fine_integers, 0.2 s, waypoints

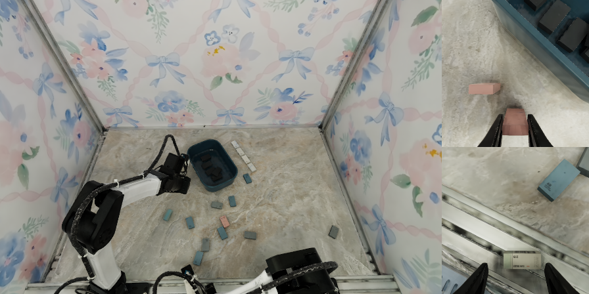R -6 49 24, 42 22 -88, 45 -89 -1, 63. L 394 125 45, 47 -16 -87, -32 -95 0, 23. Camera -113 -22 907, 63 -2 -78, -2 -100 0
-638,4943,2414,-28516,-6721,-7134,6335,39432,12484,4470,29193,-4863,7789,2341

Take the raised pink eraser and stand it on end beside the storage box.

-27,4672,1387,-28578,-6899,-7193,6338,39473,12408,4237,29053,-5025,7827,988
